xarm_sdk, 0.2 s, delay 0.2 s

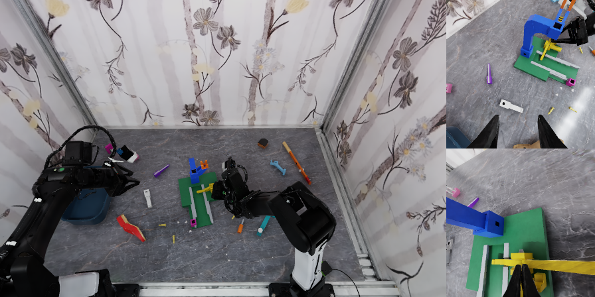R 375 -34 56, 62 49 -61, 19 -85 -49, 0. L 312 239 216, 45 -54 -71, -76 -65 0, 39. Camera -128 -65 903, 64 0 -77, 0 -100 0
right.set_servo_cartesian([375.4, -33.7, 56.4, -141.3, -38.5, -13.6])
right.set_gripper_position(0)
left.set_servo_cartesian([312.2, 238.5, 216.4, 179.6, -44.9, -49.3])
left.set_gripper_position(371)

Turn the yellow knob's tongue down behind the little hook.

right.set_servo_cartesian([371.0, -45.8, 58.6, -140.9, -38.8, -13.7])
left.set_servo_cartesian([312.5, 238.4, 216.6, 179.7, -45.0, -49.4])
left.set_gripper_position(379)
